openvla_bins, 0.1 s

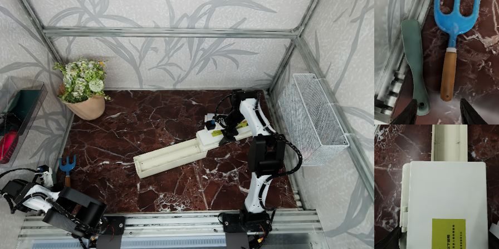R 132 52 966, -51 61 61, -34 -79 51, 85. L -543 282 907, -16 14 98, 93 -31 20, 53. Camera 991, 3 -54 -84

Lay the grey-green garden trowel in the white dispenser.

128 128 128 128 128 128 120 126 128 128 127 127 125 140
